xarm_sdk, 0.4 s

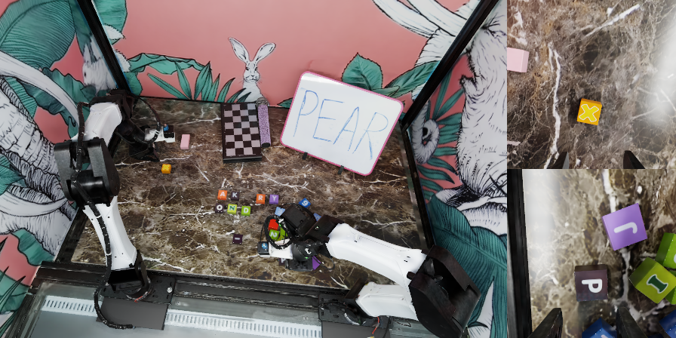R 118 -116 49, 1 22 -98, 100 7 3, 41. L 398 345 109, 8 -33 -94, -97 -26 1, 40. Camera -140 -20 920, 54 4 -84, 10 -100 2
right.set_servo_cartesian([117.8, -116.0, 49.1, 178.1, -12.6, 94.6])
right.set_gripper_position(377)
left.set_servo_cartesian([398.1, 345.2, 109.4, 179.6, -20.2, -74.7])
left.set_gripper_position(365)

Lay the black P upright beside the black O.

right.set_servo_cartesian([119.1, -105.5, 40.0, 178.2, -13.7, 97.6])
right.set_gripper_position(388)
left.set_servo_cartesian([398.2, 345.3, 109.4, 179.7, -20.1, -74.6])
left.set_gripper_position(369)
